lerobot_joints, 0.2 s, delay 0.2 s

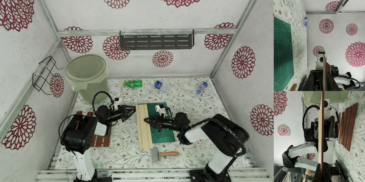R joints 32 102 27 75 -42 91, 269 1 172, 26 97 1, 1 1 -100, 2. L joints -14 111 37 73 57 -89, 354 67 162, 31 -95 1, -2 0 100, 23. Camera -104 68 878, 64 -3 -77, -7 -100 -2
{"right_j1.pos": 32.1, "right_j2.pos": 101.6, "right_j3.pos": 26.8, "right_j4.pos": 74.5, "right_j5.pos": -42.3, "right_j6.pos": 90.7, "right_grip.pos": 2, "left_j1.pos": -14.1, "left_j2.pos": 110.8, "left_j3.pos": 37.0, "left_j4.pos": 73.5, "left_j5.pos": 57.0, "left_j6.pos": -89.2, "left_grip.pos": 24}

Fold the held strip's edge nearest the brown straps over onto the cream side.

{"right_j1.pos": 32.1, "right_j2.pos": 101.9, "right_j3.pos": 26.8, "right_j4.pos": 74.2, "right_j5.pos": -42.4, "right_j6.pos": 90.8, "right_grip.pos": 0, "left_j1.pos": -15.0, "left_j2.pos": 109.9, "left_j3.pos": 36.7, "left_j4.pos": 72.7, "left_j5.pos": 56.3, "left_j6.pos": -89.8, "left_grip.pos": 24}
